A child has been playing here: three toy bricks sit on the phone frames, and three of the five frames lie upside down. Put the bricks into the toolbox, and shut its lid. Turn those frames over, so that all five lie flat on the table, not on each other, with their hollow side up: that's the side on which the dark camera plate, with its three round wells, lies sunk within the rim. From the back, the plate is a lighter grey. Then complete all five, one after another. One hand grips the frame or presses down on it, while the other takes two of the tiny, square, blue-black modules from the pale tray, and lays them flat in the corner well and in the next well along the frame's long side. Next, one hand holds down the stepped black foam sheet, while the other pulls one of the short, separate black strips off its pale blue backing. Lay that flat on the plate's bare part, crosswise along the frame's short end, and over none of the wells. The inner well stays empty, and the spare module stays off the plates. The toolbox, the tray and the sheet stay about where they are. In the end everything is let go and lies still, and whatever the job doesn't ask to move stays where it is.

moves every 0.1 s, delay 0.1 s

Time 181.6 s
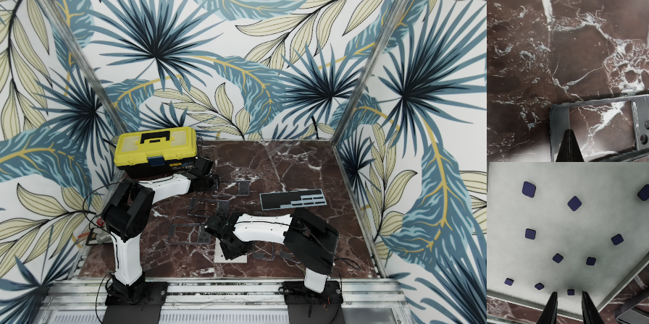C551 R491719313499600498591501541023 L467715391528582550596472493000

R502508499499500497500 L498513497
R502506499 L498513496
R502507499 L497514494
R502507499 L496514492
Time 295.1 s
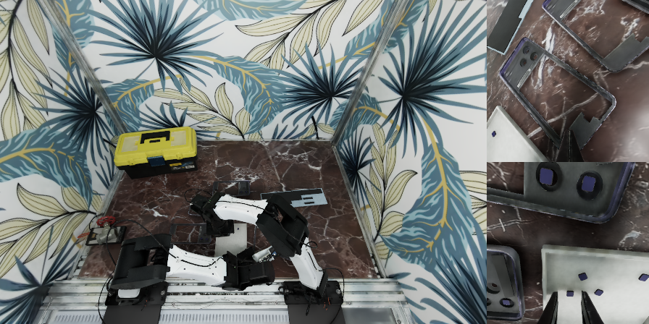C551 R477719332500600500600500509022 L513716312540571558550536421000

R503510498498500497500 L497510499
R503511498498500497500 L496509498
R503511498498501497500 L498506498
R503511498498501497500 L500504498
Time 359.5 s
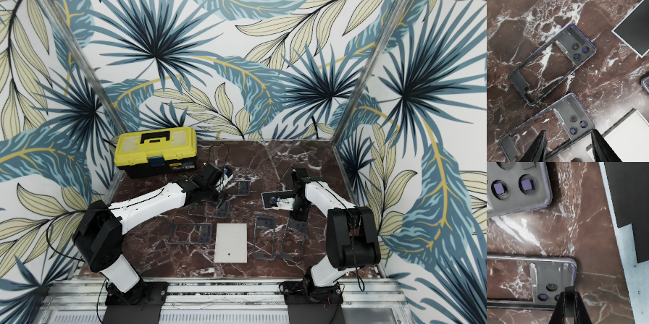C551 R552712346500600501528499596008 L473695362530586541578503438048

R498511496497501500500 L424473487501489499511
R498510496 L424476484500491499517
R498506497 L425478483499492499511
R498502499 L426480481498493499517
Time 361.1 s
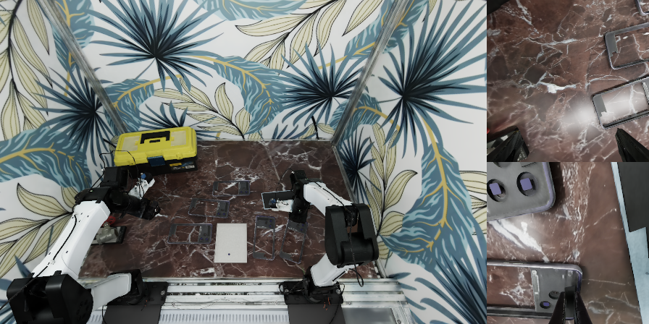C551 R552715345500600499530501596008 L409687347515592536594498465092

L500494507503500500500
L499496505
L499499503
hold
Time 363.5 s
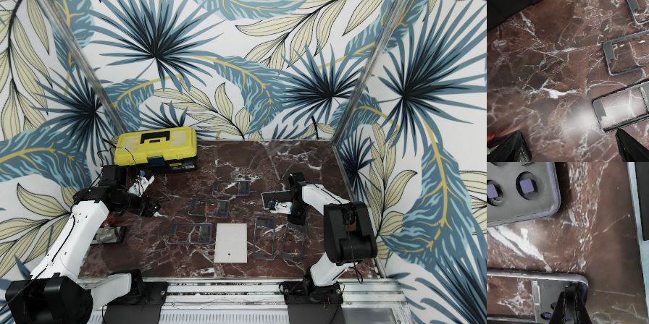C551 R551718345500600498529502596008 L409685349516590539593499464092

hold
hold
hold
R500500500500500500508
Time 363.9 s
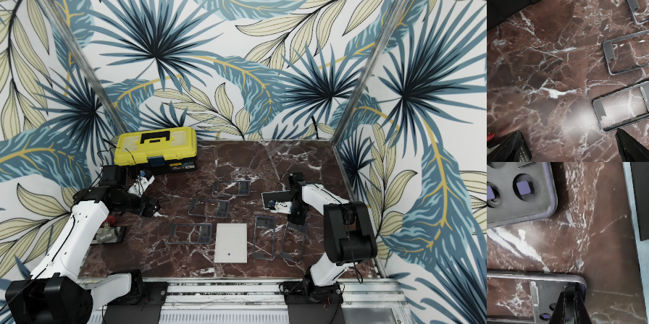C551 R551718345500600499529501596008 L409685349516591539593499464092

R500500500500500500508
R500500500500500500506
hold
hold
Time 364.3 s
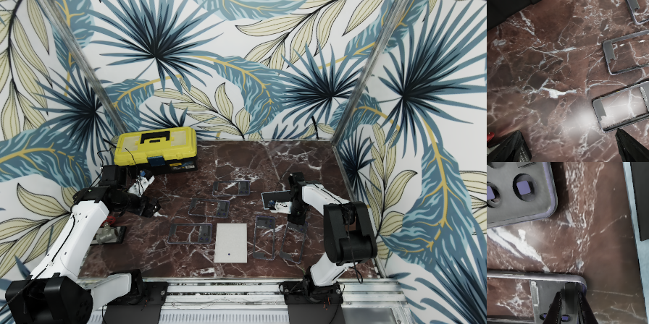C551 R551718345500600499529501596015 L409685349516591539593499464092

hold
R500490503504500500500
R500480506509500501500
R499471509513500501500
R499464511516500501500
R503464510515506503500
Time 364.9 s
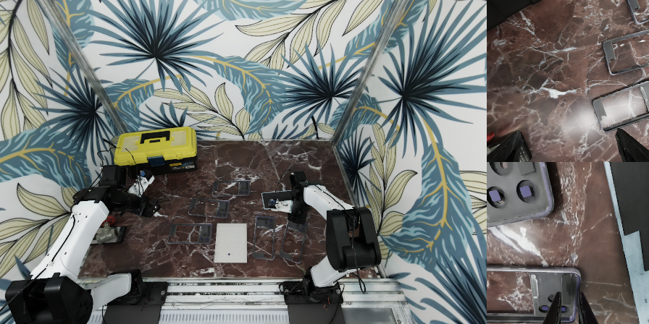C551 R551714346499600506530495595015 L409685349516591539593499464092

R507466508513512504500
R516467504511526508515
R523466501509537511515
R527465499508545514518
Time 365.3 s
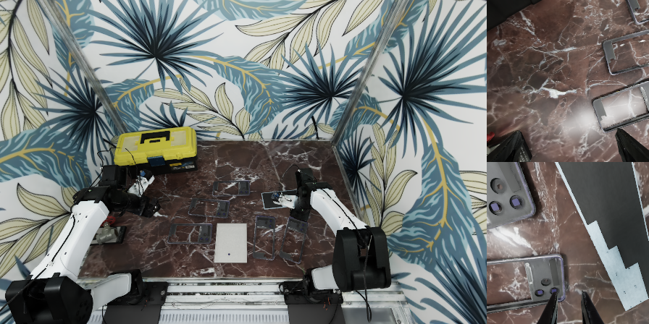C551 R552705349497598518538484591022 L409685349516591539593499464092

R526465498508547516510
R525463499509548518515
R525461501510548518511
R525459502511548519516
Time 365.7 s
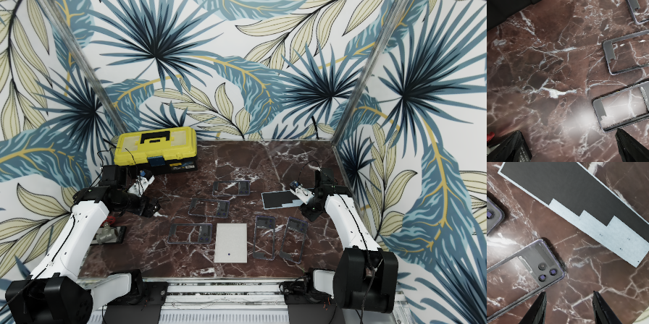C551 R561697347495596527576487563044 L409685349516591539593499464092

R525459503511547519511
R517469503508533514506
R508478504506519508500
R501486504504508504500
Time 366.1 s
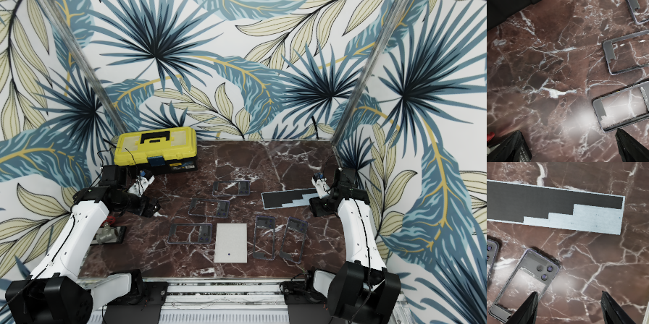C551 R570688346494593537598499520060 L409685349516591539593499464092

R501488504504504502500
R502488505505503500500
R502488506505502500500
R502488505505501499500
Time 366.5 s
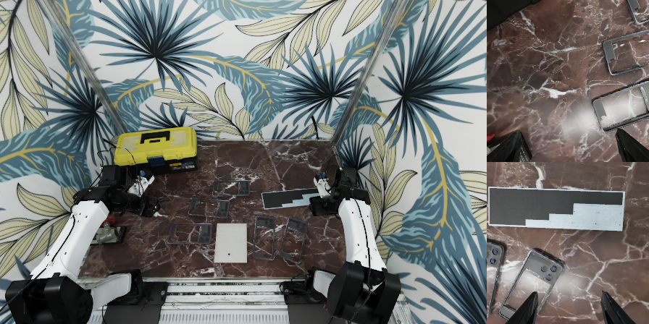C551 R569687346493593537599502515060 L409685349516591539593499464092

R502491505504500499500
R502495503
R501499502
hold
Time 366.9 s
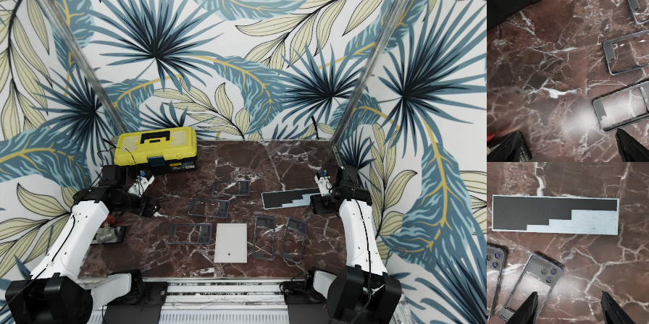C551 R569685347493591540599501514060 L409685349516591539593499464092

hold
hold
hold
hold
hold
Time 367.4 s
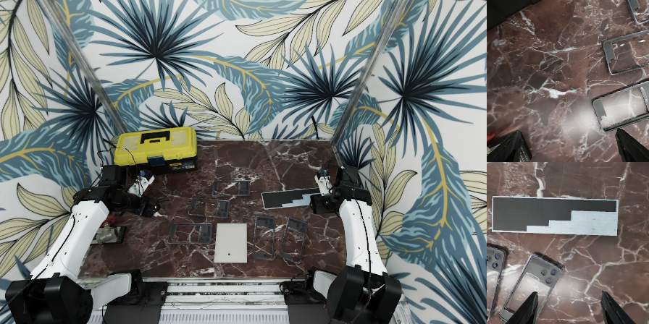C551 R570685347493591541599501514060 L409685349516591539593499464092

hold
hold
hold
hold
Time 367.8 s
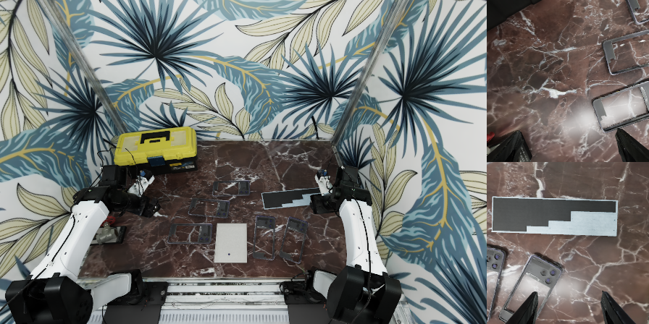C551 R570685347494591541599501514060 L409685349516591539593499464092

hold
hold
hold
hold
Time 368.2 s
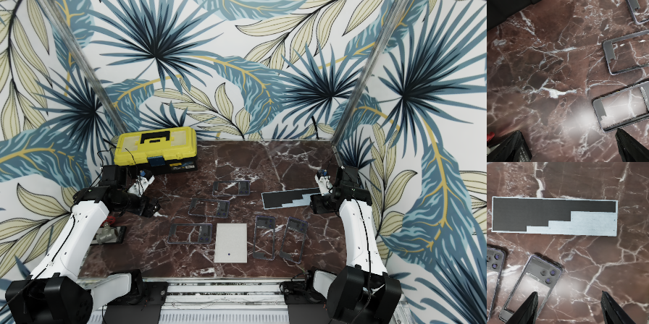C551 R570685347494591541599501514060 L409685349516591539593499464092

hold
hold
hold
hold
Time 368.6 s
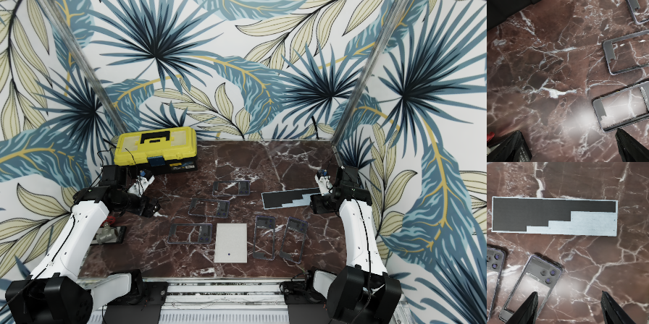C551 R570685347494591541599501514060 L409685349516591539593499464092

done
